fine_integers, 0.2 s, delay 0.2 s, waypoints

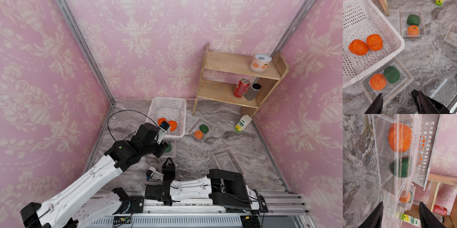R 185 77 73, 94 -4 -35, 35 1 94, 52. L 233 106 231, 53 -45 -72, -65 -76 0, 50. Camera -53 66 798, 63 0 -77, 0 -100 0
18540,7667,7296,14698,14440,9799,5166,23346,10566,23112,25267,-9345,10217,5003

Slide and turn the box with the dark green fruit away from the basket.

21568,7812,6176,14759,14452,9815,5054,23301,10505,23058,25199,-9317,10220,5008
